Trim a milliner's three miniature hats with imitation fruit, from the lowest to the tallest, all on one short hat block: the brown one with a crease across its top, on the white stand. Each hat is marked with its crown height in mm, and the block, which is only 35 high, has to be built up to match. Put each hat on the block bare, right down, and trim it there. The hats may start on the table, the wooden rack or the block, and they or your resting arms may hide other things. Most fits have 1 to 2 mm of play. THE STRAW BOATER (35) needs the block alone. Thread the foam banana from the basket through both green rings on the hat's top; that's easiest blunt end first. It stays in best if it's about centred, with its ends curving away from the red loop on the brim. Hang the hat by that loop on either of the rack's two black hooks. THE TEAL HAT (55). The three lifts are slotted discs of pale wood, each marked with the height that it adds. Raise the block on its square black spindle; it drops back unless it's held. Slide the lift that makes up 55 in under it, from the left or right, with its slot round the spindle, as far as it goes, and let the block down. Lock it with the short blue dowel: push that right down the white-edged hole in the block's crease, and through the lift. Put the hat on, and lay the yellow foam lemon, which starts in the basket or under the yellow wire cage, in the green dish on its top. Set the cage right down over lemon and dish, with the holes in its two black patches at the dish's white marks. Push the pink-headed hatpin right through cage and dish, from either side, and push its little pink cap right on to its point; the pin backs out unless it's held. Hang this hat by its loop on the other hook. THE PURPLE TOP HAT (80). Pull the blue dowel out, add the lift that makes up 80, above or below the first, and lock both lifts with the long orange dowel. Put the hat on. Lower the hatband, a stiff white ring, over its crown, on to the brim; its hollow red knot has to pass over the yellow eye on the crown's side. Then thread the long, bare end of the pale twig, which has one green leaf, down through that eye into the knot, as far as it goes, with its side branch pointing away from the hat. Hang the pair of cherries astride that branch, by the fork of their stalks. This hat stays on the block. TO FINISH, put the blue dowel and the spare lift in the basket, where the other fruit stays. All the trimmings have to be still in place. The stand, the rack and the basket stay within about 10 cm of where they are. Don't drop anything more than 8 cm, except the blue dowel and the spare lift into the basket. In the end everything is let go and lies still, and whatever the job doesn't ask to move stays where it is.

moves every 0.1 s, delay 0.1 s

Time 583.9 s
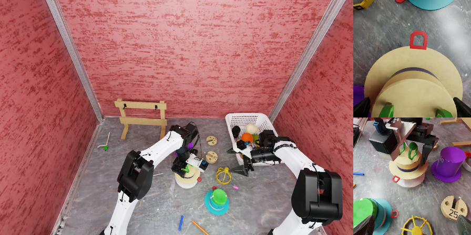C546 R562676359413549509512502599090 L517698358522597488449501414090

L495502502510498517500
L494502502510498517500
L494502503510498517500
L494502503508498513500
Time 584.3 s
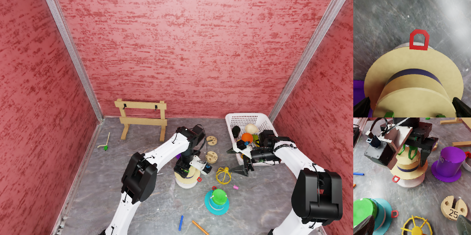C546 R562676359413549509512502599090 L517698358509599495448501414090

L494501502505498509500
L494501502504498506500
L496500502503498505500
L497501502503498504500
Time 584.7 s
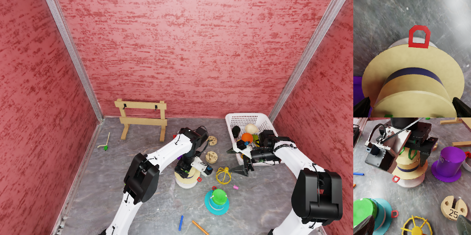C546 R562676359413549509512502599090 L516698358503600498448500414090

L497501501503498504500
L498500500502499503500
L500501499
L500500499
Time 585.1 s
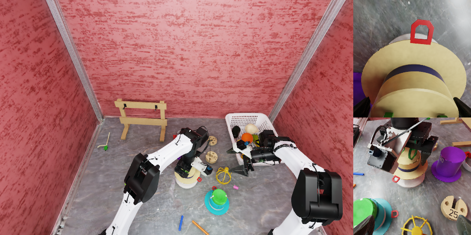C546 R562676359413549509512502599090 L516698359500600501450500414090

hold
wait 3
L501501499
L501501497
L501501497500500499474
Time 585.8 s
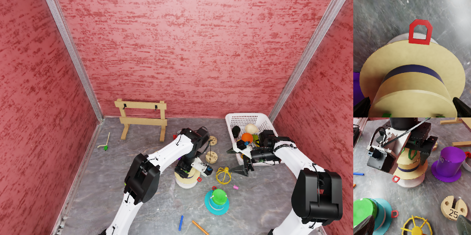C546 R562676359413549509512502599090 L515698358499600501450500413090

L501500498500500499474
L501501498500500499485
L501500499500500499489
L501501499500500499489
